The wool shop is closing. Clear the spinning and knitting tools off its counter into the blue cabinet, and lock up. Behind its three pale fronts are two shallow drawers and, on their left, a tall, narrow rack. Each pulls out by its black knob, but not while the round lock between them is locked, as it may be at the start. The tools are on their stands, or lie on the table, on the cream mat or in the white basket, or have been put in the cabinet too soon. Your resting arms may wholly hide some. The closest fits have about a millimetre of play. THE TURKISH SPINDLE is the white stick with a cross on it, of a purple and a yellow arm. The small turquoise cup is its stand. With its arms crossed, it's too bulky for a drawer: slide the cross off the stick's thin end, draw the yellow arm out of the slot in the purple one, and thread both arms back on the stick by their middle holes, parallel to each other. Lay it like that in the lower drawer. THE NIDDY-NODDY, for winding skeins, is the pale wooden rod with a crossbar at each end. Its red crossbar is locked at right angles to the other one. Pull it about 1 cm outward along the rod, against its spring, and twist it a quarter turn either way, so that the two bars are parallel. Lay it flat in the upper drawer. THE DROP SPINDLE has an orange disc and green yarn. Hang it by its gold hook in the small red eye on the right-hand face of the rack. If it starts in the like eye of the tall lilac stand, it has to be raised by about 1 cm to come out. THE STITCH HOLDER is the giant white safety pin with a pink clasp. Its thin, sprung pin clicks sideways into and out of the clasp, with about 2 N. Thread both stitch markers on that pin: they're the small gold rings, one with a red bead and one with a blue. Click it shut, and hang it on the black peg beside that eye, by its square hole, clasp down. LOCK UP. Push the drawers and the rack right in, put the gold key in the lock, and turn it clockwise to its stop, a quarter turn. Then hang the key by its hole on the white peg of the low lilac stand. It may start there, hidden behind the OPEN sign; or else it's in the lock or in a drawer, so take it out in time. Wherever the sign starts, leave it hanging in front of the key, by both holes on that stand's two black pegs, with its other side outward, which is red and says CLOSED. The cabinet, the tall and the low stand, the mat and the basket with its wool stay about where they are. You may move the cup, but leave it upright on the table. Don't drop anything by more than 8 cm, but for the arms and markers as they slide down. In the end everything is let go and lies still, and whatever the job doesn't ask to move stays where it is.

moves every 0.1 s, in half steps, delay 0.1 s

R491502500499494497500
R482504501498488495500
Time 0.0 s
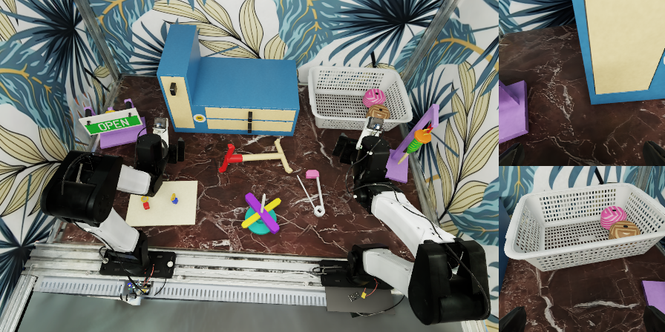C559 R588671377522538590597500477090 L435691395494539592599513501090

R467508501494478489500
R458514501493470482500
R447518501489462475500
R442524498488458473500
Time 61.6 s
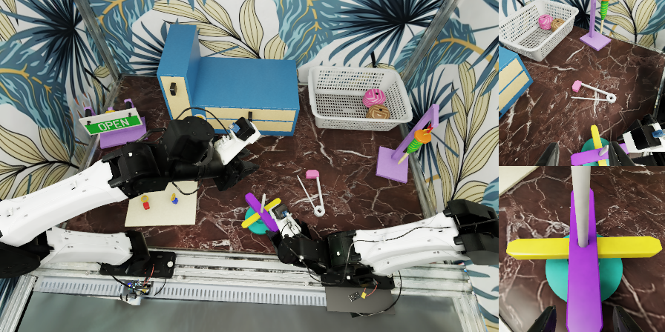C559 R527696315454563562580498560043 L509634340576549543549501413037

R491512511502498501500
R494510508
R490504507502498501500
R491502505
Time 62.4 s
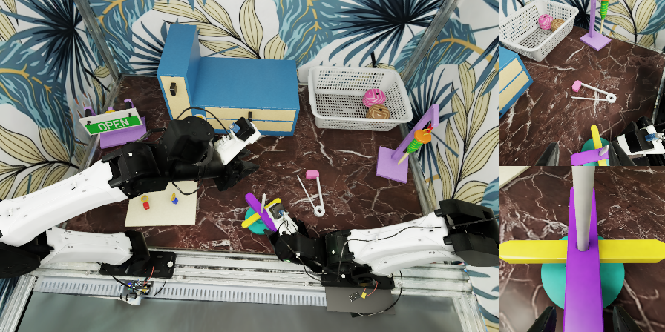C559 R526699317455564563579496561043 L509634340576549543549501413037

R495498502
hold
hold
hold
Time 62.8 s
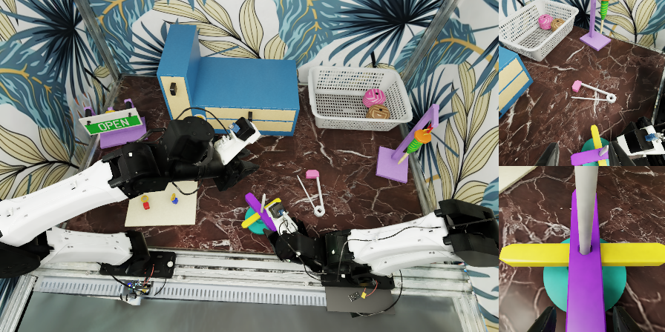C559 R526699317454563563579497561043 L509634340576549543549501413037

R500500500500500500460
R500502500498500499460
R502502501498500499476
R502502501498500499476
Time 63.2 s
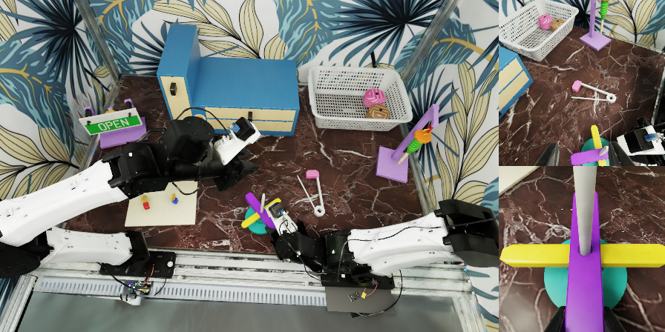C559 R525698317454563563579497561024 L509634340576549543549501413037

R501502498498500499476
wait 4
R503500499
R505500498499500497490
R505496498
R504494500500500496490
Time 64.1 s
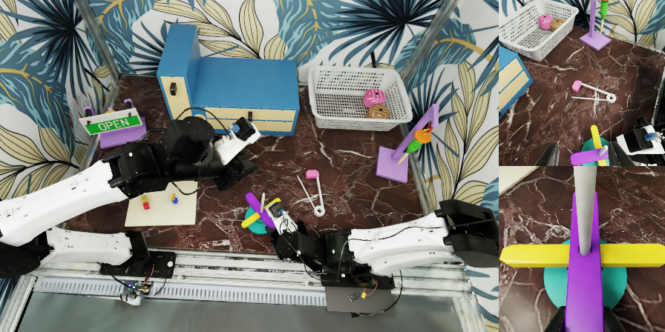C559 R526699317454563562579498561024 L509634340576549543549501413037

R504486502
R502480501
R499474502
R497468503501500503490
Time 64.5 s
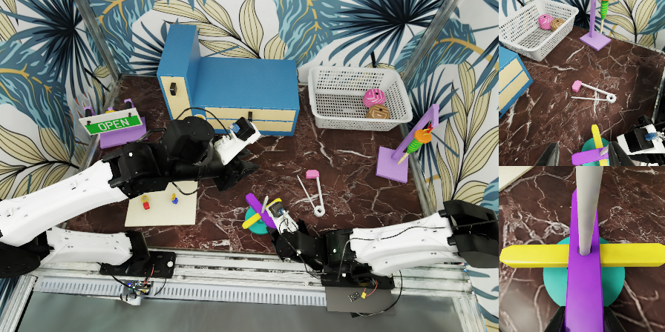C559 R526698317455565561579496562024 L509634340576549543549501413037

R494468504
R494468504502502505490
R493474506502502505490
R493476506502502505490
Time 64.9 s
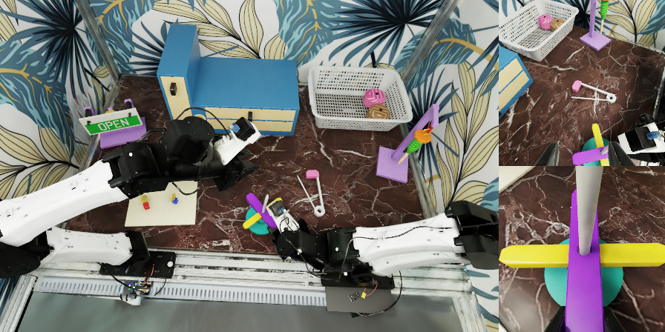C559 R527696317455566561578496562024 L509634340576549543549501413037

R493478506504502506490
R491478505504502506490
R491478505504502506490
R491478505504502506490
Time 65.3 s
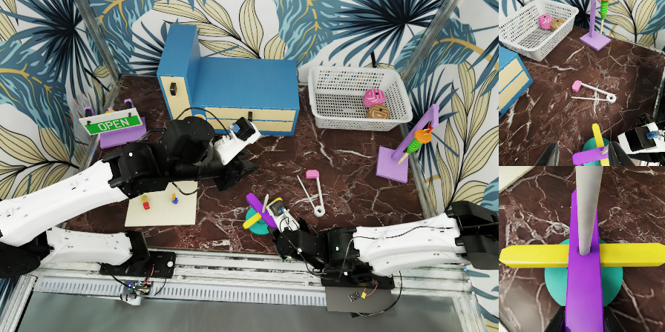C559 R527696317455566560578496562024 L509634340576549543549501413037

R491480505504502506490
R493482506504502506490
R493486506504502506490
R496492505
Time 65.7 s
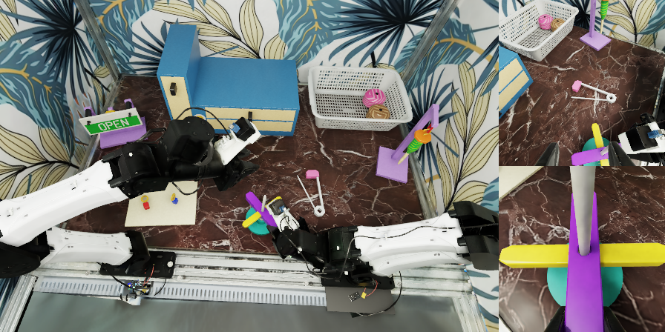C559 R526694317455565561579497562024 L509634340576549543549501413037

R497494503
R495496502
R497496503
hold
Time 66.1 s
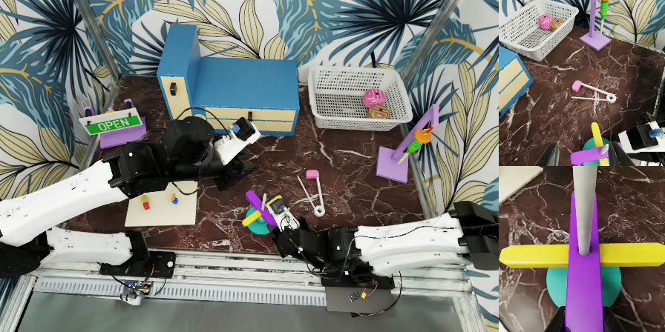C559 R526694317454564562579497561024 L509634340576549543549501413037

hold
hold
hold
hold
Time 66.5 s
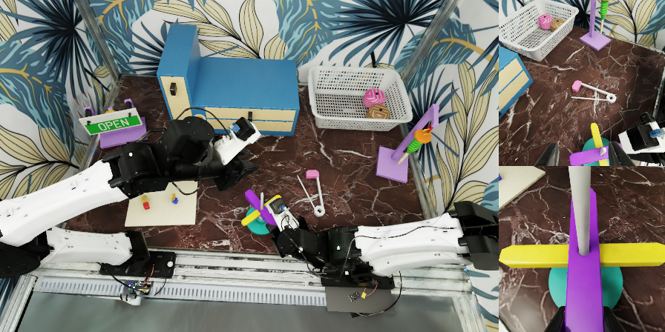C559 R525693317454563562579498561024 L509634340576549543549501413037

hold
R503504499
R503504499
R503504499
R503504499
hold
R505502498
R505502498499502497490
R508498497
R511496496498500495490
R510488498
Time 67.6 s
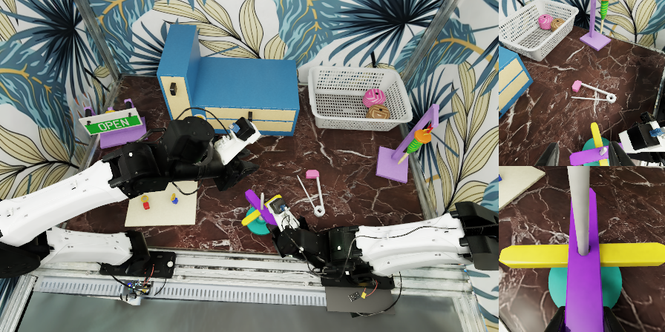C559 R526693317454564562579497561024 L509634340576549543549501413037

R508478497498502495490
R504468495
R505462498
R508456497
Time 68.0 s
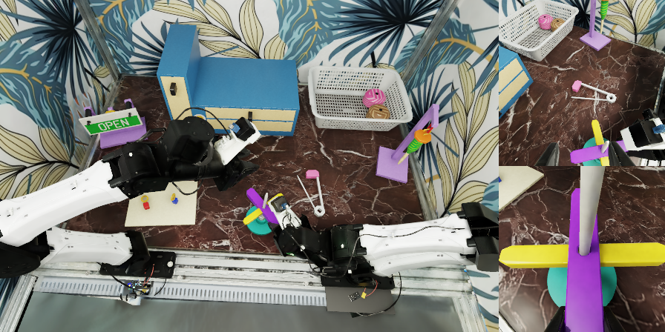C559 R527689317455564562579497561024 L509634340576549543549501413037

R508452497
R508446497498500495490
R506442496498500495490
R509440495499500493490
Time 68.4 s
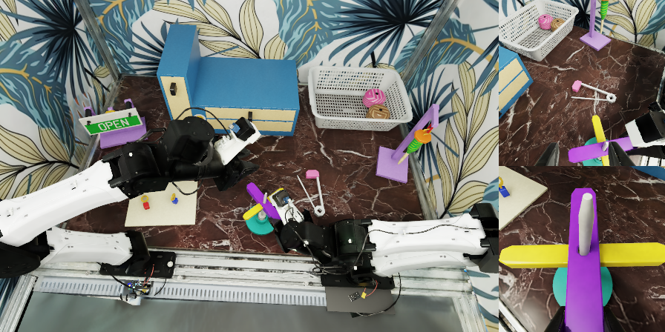C559 R527680318454564562579498561024 L509634340576549543549501413037

R511440496499500493490
R511440494499500493490
R511436494499500493490
R516432503496502494490
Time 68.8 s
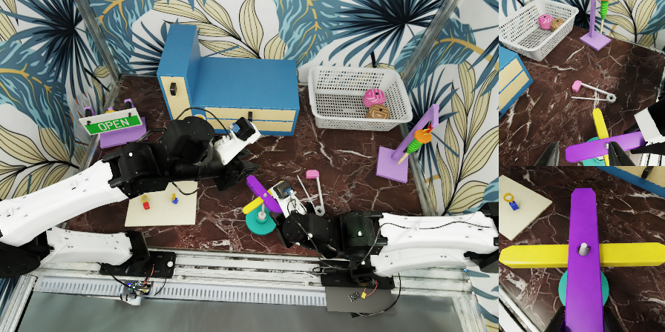C559 R526669317454564562579498561024 L509634340576549543549501413037

R521428511495504496490
R535438531495508496490
R543446541495510496490
R543458541496508494490
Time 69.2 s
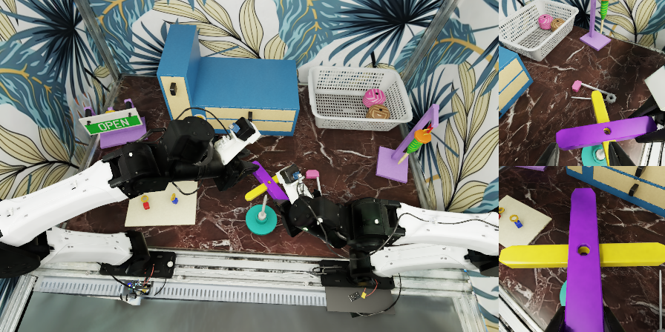C559 R530657323457563565583500556024 L509634340576549543549501413037

R542460538496508494490
R543462541498508495490
R544462543498510495490
R531472529498504495490
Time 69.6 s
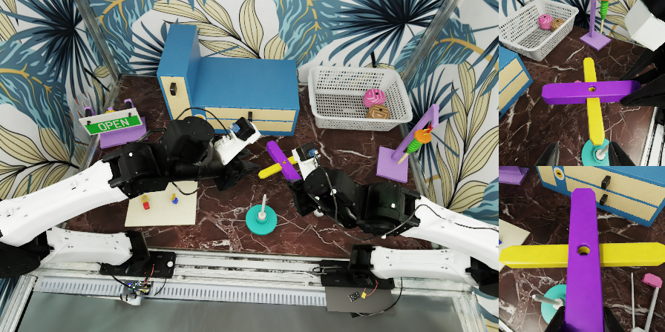C559 R538650332465563569589500546024 L509634340576549543549501413037

R525478522498504495490 L511504505
R524488519498504495490 L519506506
R527490523497508497490 L525506509501500498500
R522488519497506497490 L522502510
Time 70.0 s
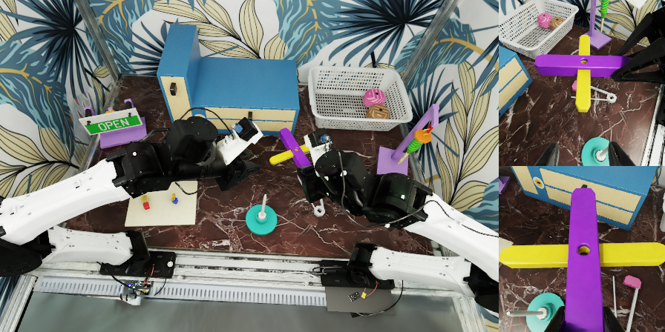C559 R543647337471563572592498539024 L511635341575550542548501413037

R512488512498502499490 L517496505501498494500
R506490507498500499490 L517500505
R505496504496500500490 L515506505
R503496503496500500490 L516510507500498500500
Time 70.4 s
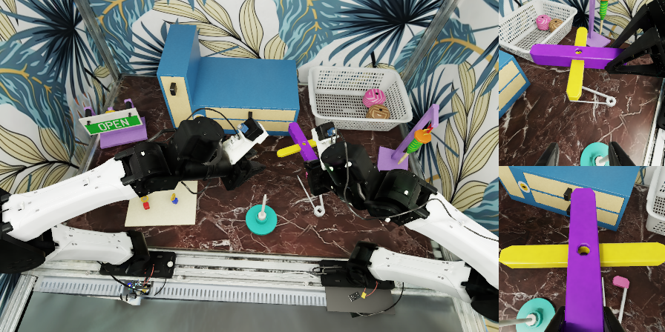C559 R546646339474563573594497535024 L514636341576549542548501412037

R503496503497500501490 L514510508
R503496503497500501490 L515508506
R503496503497500501490 L515504506
R499496502 L511502505
